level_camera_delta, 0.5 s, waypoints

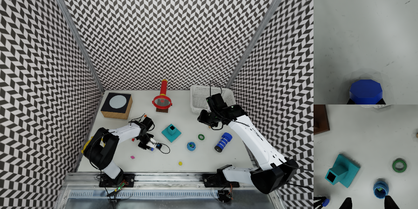R 268 658 399, -15 90 40, 92 28 -27, 40. L -43 856 308, 33 93 -16, -48 2 -88, 22. Camera 881, 0 79 62, 100 0 0

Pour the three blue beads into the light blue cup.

R500500500500500500501 L495504494499502502478
